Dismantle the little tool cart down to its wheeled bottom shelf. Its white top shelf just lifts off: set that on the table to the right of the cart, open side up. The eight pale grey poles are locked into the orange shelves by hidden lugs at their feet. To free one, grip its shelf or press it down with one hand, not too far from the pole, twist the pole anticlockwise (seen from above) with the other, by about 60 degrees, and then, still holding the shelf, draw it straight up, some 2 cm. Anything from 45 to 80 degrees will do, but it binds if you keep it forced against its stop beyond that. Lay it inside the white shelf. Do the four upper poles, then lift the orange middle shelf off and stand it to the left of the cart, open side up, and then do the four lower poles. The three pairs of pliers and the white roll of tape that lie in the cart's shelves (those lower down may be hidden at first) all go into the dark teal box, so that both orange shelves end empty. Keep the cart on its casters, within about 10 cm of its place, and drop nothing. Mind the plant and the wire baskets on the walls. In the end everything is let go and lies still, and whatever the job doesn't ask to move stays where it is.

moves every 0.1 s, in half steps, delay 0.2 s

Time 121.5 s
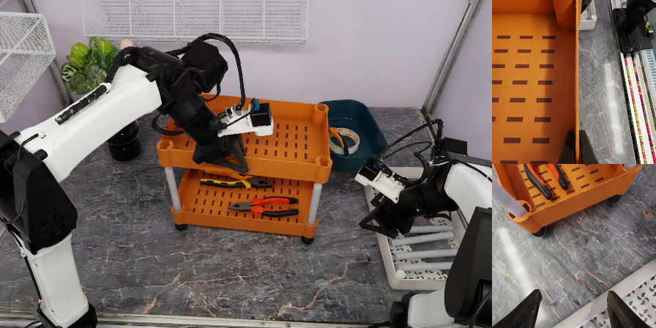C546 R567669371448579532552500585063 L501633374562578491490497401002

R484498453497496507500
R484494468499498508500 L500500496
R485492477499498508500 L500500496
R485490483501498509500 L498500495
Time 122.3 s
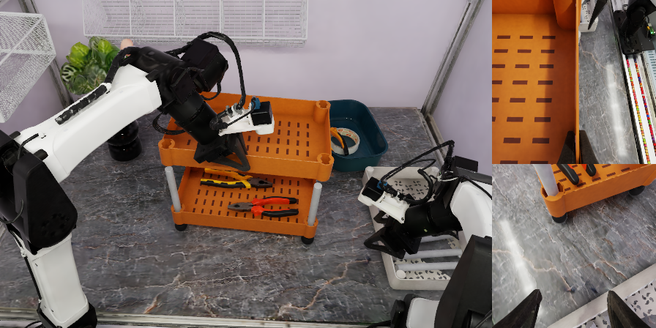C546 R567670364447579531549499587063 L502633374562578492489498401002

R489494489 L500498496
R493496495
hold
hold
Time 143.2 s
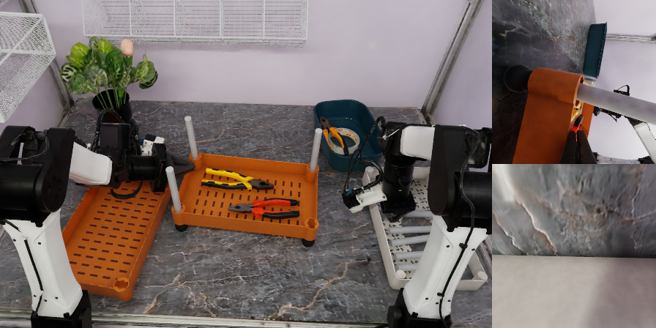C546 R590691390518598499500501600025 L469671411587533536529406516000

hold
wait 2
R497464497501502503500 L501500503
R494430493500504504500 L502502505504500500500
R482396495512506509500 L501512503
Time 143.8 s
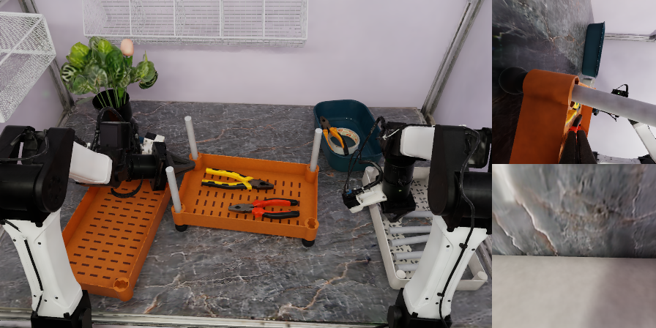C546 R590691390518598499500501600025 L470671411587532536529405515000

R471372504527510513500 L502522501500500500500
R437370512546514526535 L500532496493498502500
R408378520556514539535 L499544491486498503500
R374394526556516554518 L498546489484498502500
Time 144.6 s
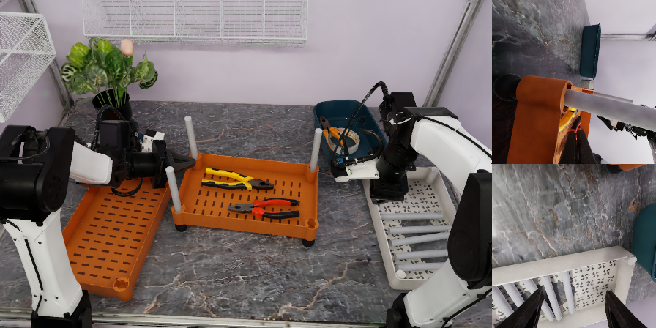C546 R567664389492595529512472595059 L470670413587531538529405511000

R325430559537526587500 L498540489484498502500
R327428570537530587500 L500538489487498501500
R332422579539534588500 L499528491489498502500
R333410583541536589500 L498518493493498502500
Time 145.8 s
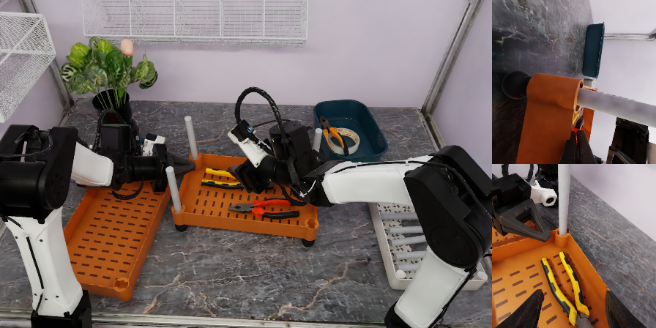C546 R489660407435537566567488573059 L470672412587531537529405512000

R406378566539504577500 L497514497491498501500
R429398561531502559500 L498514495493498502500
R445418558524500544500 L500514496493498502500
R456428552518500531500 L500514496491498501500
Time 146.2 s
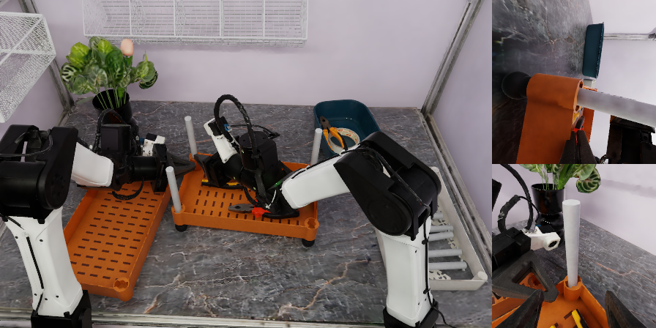C546 R475658415431517570571497571059 L470672412587531537529405512000

R462436548517500522500 L500514496491498501500
R473440537516500519500 L500512496493498502500
R483446528515500517500 L500514496493498502500
R490454520511500515500 L497514497493498502500
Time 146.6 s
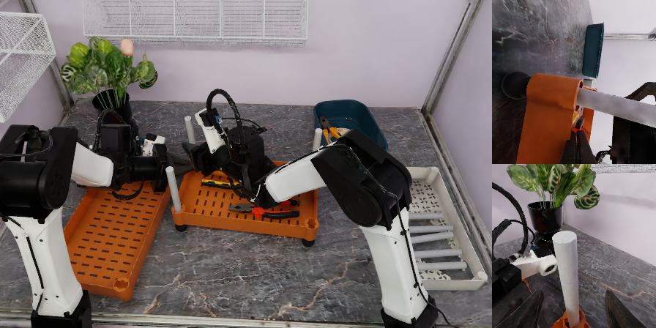C546 R469656421430511571571499571059 L470672412587531537529405512000

R496454516512502513500 L497514497493498502500
R497452514512502513500 L497514497493498502500
R497452514512502513500 L500514496493498502500
R497452514511500515500 L500514496493498502500
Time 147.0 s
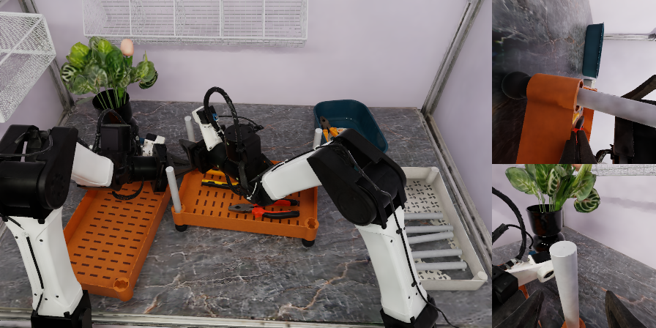C546 R468656422430511571571499571059 L470672412587531537529405512000

R498456512512500513500 L500514496493498502500
R499466508508500512500 L497514497493498502500
R499478504506500507500 L497512497493498502500
R501486503504500506500 L497512497493498502500
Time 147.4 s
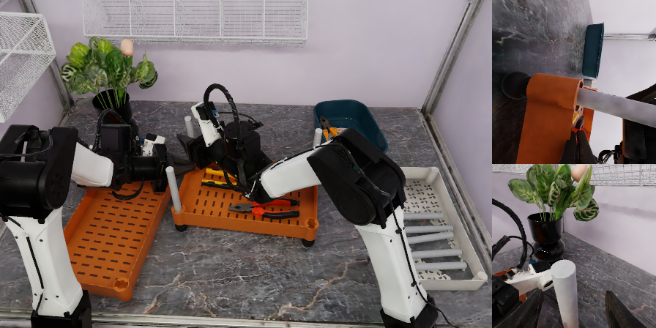C546 R467651423430505571571499571059 L470672412587531537529405512000

R502494501 L500514496493498502500
L500514496493498502500
R502504501 L500514496493498502500
R502506501 L497512497493498502500
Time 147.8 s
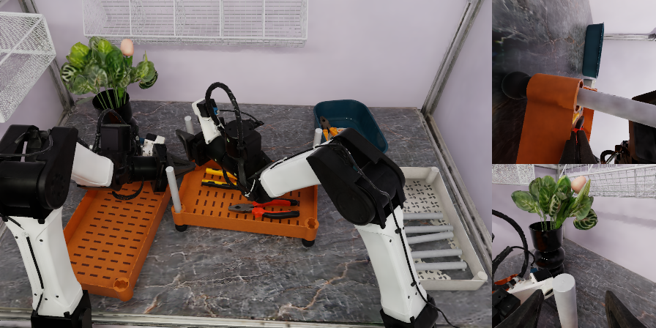C546 R467649423429501571571500571059 L470672412587531537529405512000

R502506501 L497514497493498502500
R502506501 L497514497493498502500
R502504501 L500512496493498502500
L500512496493498502500
R501504498 L500514496493498502500
R499504497 L497512497493498502500
R499504497499500497460 L498518495490498503500
R499504497499500497460 L496522494490496503500
R490502487499472497460 L498522495490496503500
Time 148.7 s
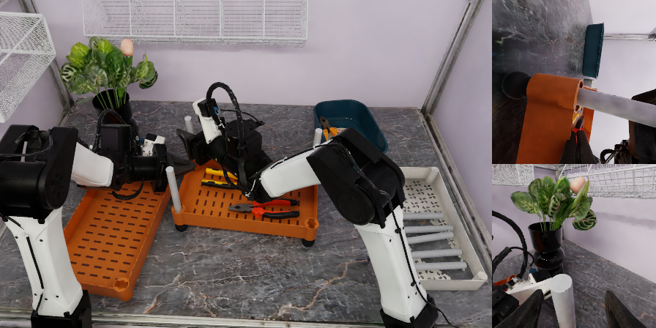C546 R467649423430502571571500570030 L470672412587531537529405512000

R482498476498444499480 L498522495490496503500
R484502470496424499486 L496522494490496503500
R486504464494414498486 L496522494490496503500
R488504463494408498486 L496522494490496505500
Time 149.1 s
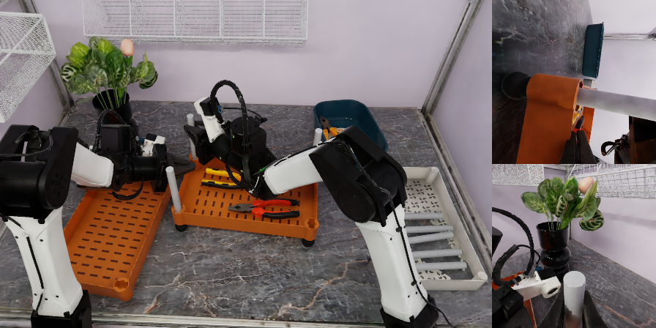C546 R467649423419501558558501581015 L470672412587531537529405511000

R494506461493406497490 L498522495488496504500
R498506461493406497490 L496522494488496504500
R503504460493408497490 L496522494488496504500
R505502465493414497490 L496522494488496504500
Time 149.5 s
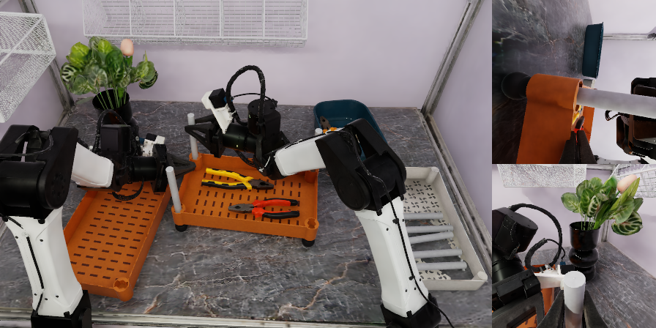C546 R467649422402501520520502598015 L470672412587531537529405511000

R506502468493420497490 L496522494488496504500
R502502477496438499490 L489554483474492507500
R497502486500456500490 L483588472459488512500
R496502488500472500490 L479612460449486517500
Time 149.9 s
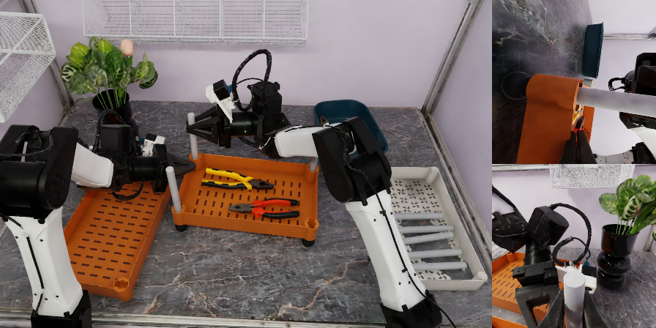C546 R467649422402500483483503598015 L470672412587531537529405511000

R497502490498484499490 L477636448438482521500
R498488493500492500490 L475646443433482523500
R497476497502496501490 L471658437428480526500
R498456495506496502490 L469654436428480526500
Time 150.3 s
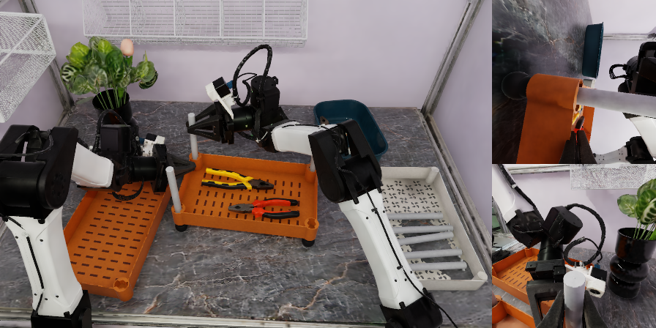C546 R467649421404500473473502596015 L470672412587531537529405511000

R500436494509498504490 L471648437430480525500
R501420492514498508490 L471648437430480525500
R502402490520498510490 L471646437430480525500
R502392488523498513490 L471646437430480525500
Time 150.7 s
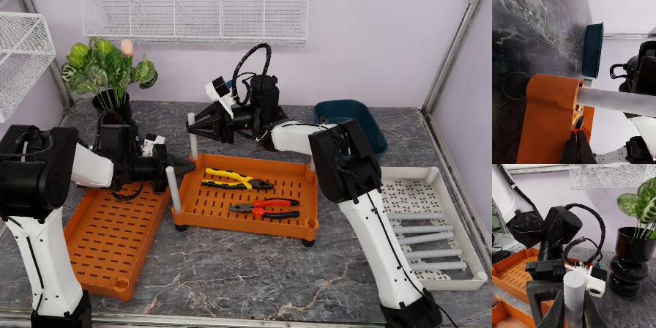C546 R467649421404500473473503596015 L470672412587531537529405511000

R503382486527498515490 L471648437430480525500
R503382486528498515490 L471646437430480525500
R503382486528498515490 L471648437430480525500
R505384487527498515490 L471648437430480525500
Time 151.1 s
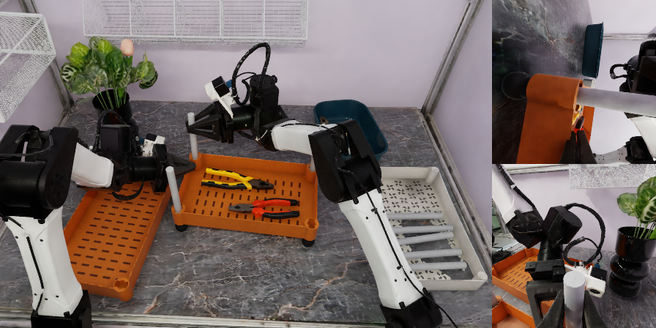C546 R467649421404500473473504596015 L470672412587531537529405511000

R503384486528498515490 L471648437430480525500
R503384486528498515490 L485576466463490513500
R503386486528498515490 L499504497495498502500
R505388487528498515490 L499510497492498503500
R505392487528498515490 L498522495488496504500
R505398487527500515490 L498522495488496504500
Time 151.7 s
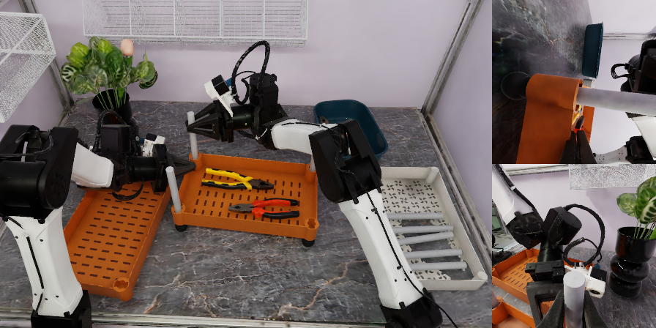C546 R467648421404500472472504596015 L470672412588531537529405511000

R502406488525502514490 L495522496488496504500
R502418490523502513490 L495522496490496505500
R500462496510504506490 L494522498490496505500
R488590515475502486490 L495522496490496505500
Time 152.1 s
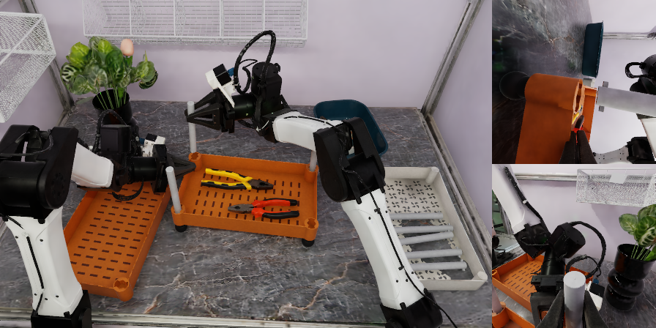C546 R469623418405495470471478593015 L470672412588531537528405511000

R471700547443502469490 L495522496490496505500
R466728560434502466490 L497522497490496505500
R473700554441502469490 L497522497490496505500
R481644538456502476490 L495522496490496505500
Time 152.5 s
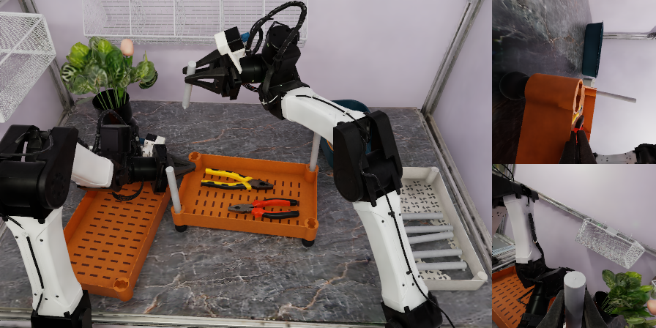C546 R469616415405493469473468591015 L470672412588531537528405511000

R489586522470502484490 L494522498490496505500
R496546511482500491490 L495522496490496505500
R498526506490500494490 L497522497490496505500
R499520504493500495490 L497522497490496505500
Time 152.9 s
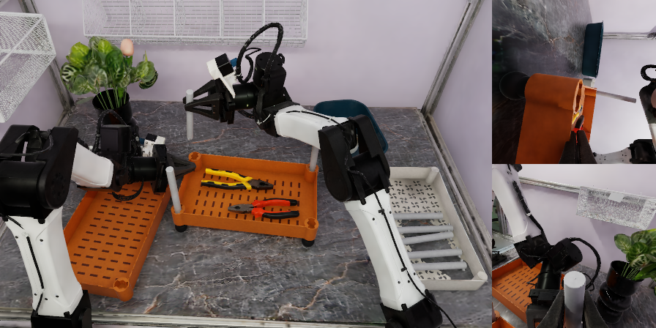C546 R467631419404496471472486595015 L470672412588531537528405511000

R499516502 L495522496490496505500
R499508502 L494522498490494505500
R500504500 L495522496490496505500
L495522496490496505500
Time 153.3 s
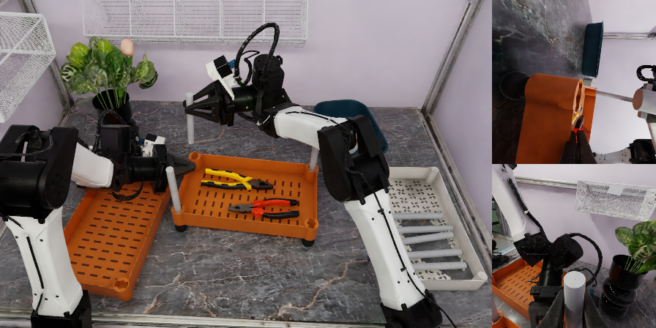C546 R467634420404498472472491596015 L470672412588531537528405511000

L495522496490496505500
L495522496490496505500
L495522496490496505500
L495522496490496505500
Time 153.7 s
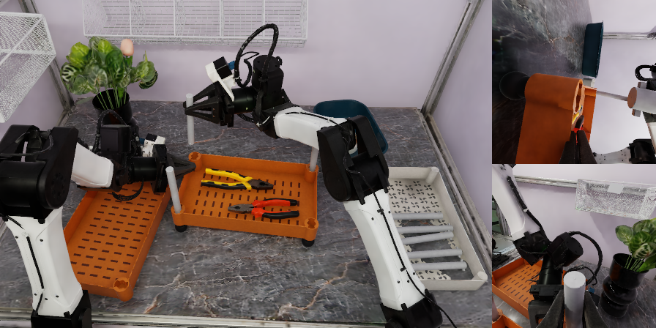C546 R467634420404498472472491596015 L470672412588531537528405511000

R514484492504506500490 L497522497490496505500
R527468485507516498490 L497522497490496505500
R560464461507528488490 L497522497490496505500
R592436439514538480490 L494522498490496505500
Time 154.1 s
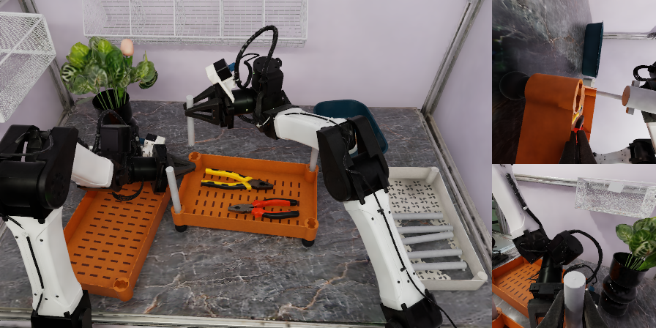C546 R468639419404499474474494596015 L470672412588531537528405511000

R628426425525544469490 L497476492495500502500
R651442426530546460490 L498432489503506499500
R666486436529544447490 L496408477504516500500
R671530440522542438490 L495384474511524498500
